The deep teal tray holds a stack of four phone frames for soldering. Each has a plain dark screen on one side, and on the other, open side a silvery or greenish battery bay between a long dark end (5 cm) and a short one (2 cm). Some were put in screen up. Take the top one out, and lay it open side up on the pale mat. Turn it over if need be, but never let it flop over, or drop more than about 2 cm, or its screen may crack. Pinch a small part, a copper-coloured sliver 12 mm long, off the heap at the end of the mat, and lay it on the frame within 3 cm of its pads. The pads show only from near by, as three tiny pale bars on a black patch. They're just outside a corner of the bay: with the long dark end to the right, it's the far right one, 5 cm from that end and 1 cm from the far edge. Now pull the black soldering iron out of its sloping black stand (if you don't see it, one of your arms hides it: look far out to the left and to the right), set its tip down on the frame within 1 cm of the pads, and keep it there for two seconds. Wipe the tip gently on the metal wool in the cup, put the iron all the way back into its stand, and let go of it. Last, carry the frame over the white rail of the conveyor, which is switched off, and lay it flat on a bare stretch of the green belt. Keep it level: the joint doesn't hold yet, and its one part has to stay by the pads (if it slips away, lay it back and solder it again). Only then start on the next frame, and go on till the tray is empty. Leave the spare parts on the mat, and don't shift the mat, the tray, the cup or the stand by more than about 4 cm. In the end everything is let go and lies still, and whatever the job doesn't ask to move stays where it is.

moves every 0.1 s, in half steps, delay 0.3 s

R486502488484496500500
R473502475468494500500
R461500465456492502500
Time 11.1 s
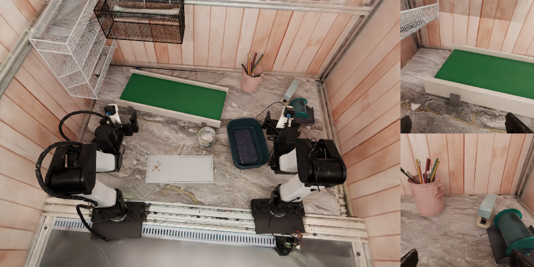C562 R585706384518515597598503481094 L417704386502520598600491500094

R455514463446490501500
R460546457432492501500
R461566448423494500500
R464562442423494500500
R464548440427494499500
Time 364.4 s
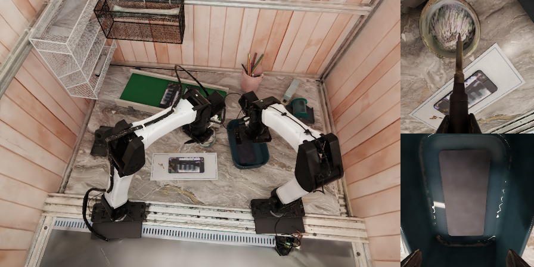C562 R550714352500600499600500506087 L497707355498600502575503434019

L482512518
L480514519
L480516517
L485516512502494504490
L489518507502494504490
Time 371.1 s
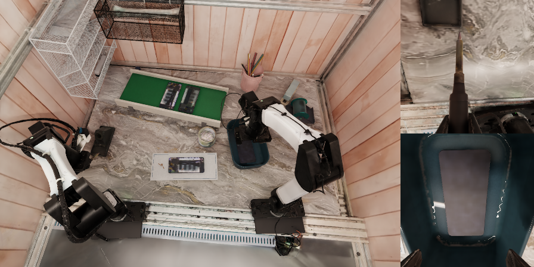C562 R550714352500600499600500506087 L390705328501599510600500491019

L496470567529514504490
L503472570527512503490
L504470564527510503490
L504466560527508503490
L503466556527506503490
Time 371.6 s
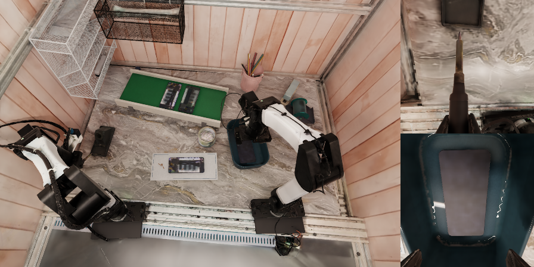C562 R550714352500600499600500506087 L384708329501599511600499494019

L505468556524508501490
L507468556524508501490
L507468556524508501490
L507466556524506501490
L505464552524506501490
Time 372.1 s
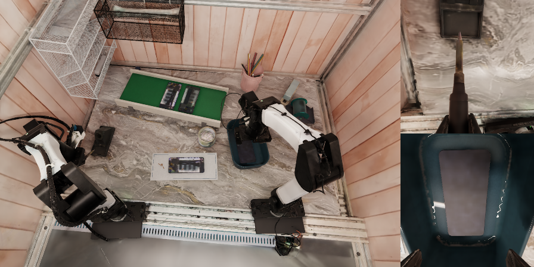C562 R550714352500600499600500506087 L384709334501599511600500492019

L504462546524506501490
L503462540524506501490
L503462538524506501490
L505462538524506501490
L505462538522506501490
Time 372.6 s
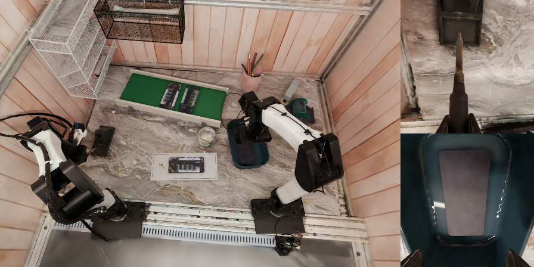C562 R550714352500600499600500506087 L384710336501599512600500492019

L506466533520506501490
L507474523516506500490
L506484513512504499490
L505494505506502497490
hold
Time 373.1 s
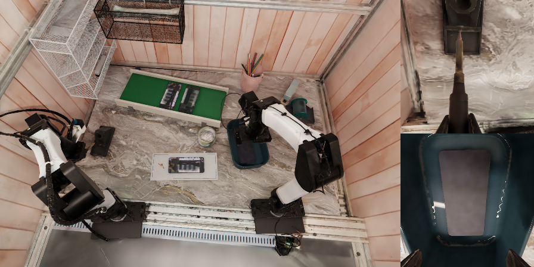C562 R550714352500600499600500506087 L384706340500598518600501491019

hold
hold
hold
L499504506
L498508516
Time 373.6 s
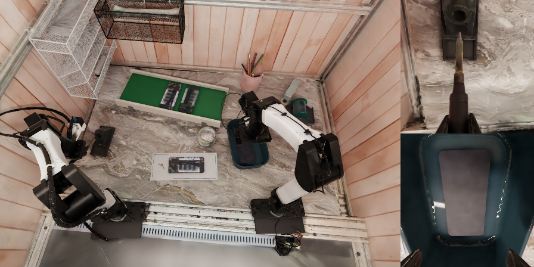C562 R550714352500600499600500506087 L385705341502598522599500490019

L497512523500498500490
L499516524
L499520524498494498490
L499520524498492498490
L499524526498492496490
